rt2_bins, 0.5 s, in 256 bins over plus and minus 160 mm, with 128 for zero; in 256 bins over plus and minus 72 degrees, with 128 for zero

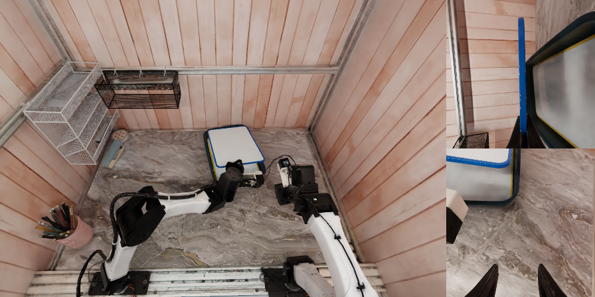R 269 -287 182, 63 5 -77, 19 -98 9, 44. L 401 -134 165, 92 -33 -23, -24 0 -97, 6. Camera -114 -60 881, 64 -1 -77, -2 -100 0

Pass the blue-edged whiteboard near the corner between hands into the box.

0 127 128 125 132 136 122 133 128 128 128 128 128 128 255
